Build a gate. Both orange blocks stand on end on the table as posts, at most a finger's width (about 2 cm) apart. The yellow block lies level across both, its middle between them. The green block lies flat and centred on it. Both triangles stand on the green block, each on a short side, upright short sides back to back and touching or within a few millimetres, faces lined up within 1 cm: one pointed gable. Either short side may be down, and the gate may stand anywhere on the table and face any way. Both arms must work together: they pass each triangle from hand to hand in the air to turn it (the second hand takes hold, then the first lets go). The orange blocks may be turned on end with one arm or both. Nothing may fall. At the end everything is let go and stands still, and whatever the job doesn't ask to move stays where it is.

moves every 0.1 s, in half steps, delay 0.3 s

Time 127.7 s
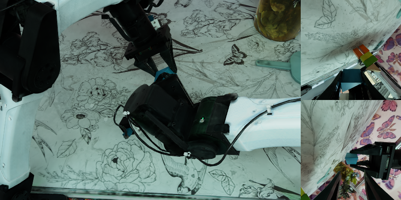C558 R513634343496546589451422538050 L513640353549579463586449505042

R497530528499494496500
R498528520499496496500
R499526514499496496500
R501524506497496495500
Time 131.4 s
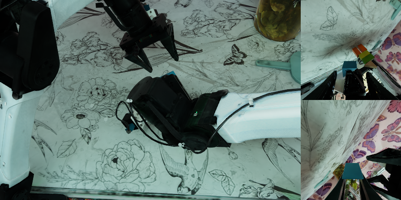C558 R513642348497550587446426540029 L510635356549580465586449503067

R546440423421514509490 L381468481547498511500
R559428408404514512490 L411496487535498511500
R572420392393516514490 L436516492525500509500
R581406388388514523490 L463516501515500507500
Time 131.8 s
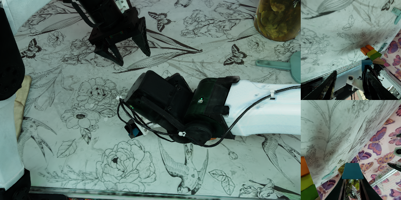C558 R516635341499566576446436555029 L493629354544588480589455499067

R584396384384512532490 L478508500511502504500
R590420414396506541490 L485496505510502502500
R589442440411500548490 L485494501510502502500
R598510466428502535490 L485494501508500502500
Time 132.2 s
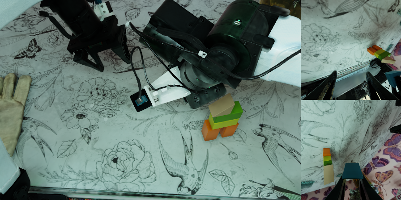C558 R523620335493590542459459582029 L484630352540591487591459497067

R599556485444504524490 L485494501508500502500
R577590482465502513490 L486494499508500502500
R554602482482500509490 L486494499508500502500
R524574472492496509490 L488494500508500502500
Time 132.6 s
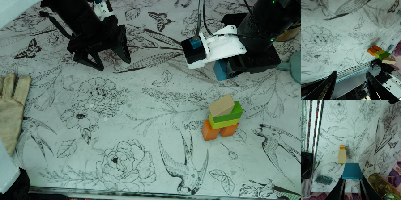C558 R541615336479597509477486596029 L484631352540591488591459496067

R510544467494498509490 L494496501
R498512477496498509490
R496498481496498509490
R491490482496498509490
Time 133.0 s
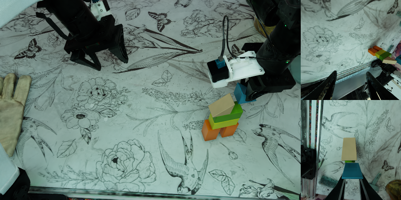C558 R553632334481598497481500598029 L483630352540591490591460495067

R492488478494500509490
R494488476492500509490
R494488476492500509490
R496490477493500507490
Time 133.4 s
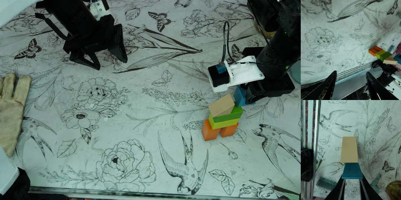C558 R553635334480598498480498598029 L483630352539591491591460494067

R498494479493500505490
R499498485494500501490
R502502492
hold
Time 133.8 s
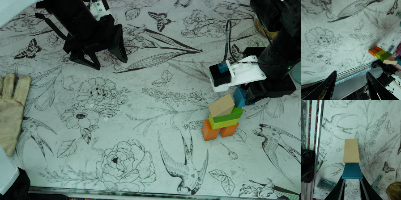C558 R552634332477597497480498598029 L483630352539591491591460494067

hold
hold
hold
hold
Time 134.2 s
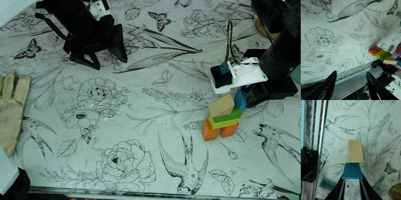C558 R552634331476597495480500598029 L483630352539591491591460494067

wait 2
R493508505
R488514508502500502490
R486520509
R486522509
R484518511
R484516509
R484512507
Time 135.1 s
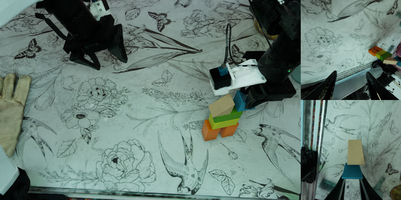C558 R552636331476597495480500598029 L483630352539591491591460494067

R487510506500500500490
R487508506
R489506504
R491504504
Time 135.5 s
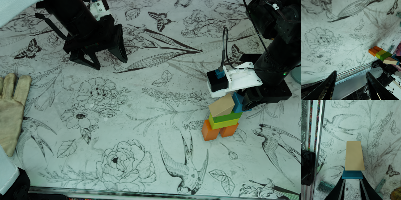C558 R552638331476597495480500598029 L483630352539591491591460494067

R491502504
R493502505
R493500503
R493502503
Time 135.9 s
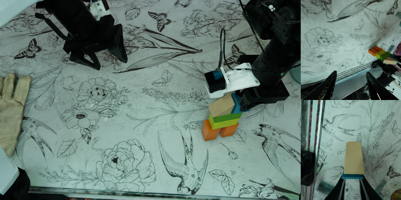C558 R551639331476597494479501598029 L483630352539591491591460494067

R493502503
R495502503
hold
hold
hold
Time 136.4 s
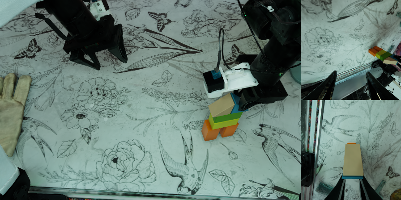C558 R550639332476597495479500598029 L483630352539591491591460494067

R500500500500500500537
R500500500500500500537
R500498498498500500523
R503498496
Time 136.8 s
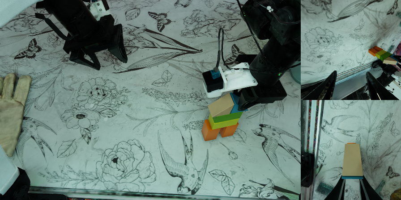C558 R550639332476597495480500598035 L483630352539591491591460494067

R507488493
R512478492496500497500
R514462491
R518444493
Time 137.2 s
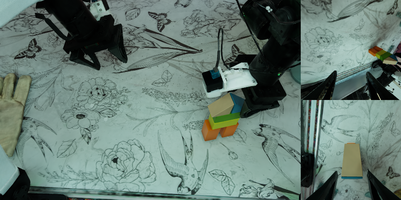C558 R550639332476597495480500598064 L483630352539591491591460494067

R532430502504506499500
R550424506511510498500
R586442511519518498500
R614458512527520497500
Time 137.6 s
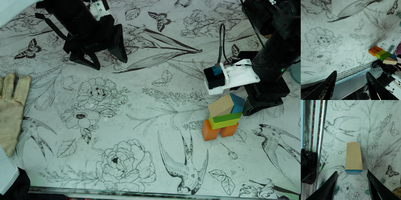C558 R550635331477597494480501598064 L483630352539591491591460494067

R623486508527524495500
R616514502524522492500
R582528498516516493500
R557526499511510494500
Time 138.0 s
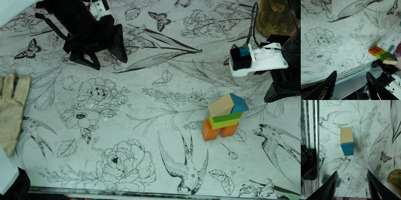C558 R560628334475597503492495600064 L483630352539591491591460494067

R532510504509504494500
R519500506509500496500
R513492505509498496500
R512492502507498495500
